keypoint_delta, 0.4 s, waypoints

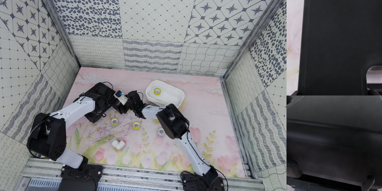R -160 873 548, -80 43 42, 47 2 88, 68. L -277 796 433, -39 87 29, 64 4 77, 74. Camera 886, 1 82 57, 100 -1 0

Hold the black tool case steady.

R502500501504503505496500493 L474445518506503495513507502
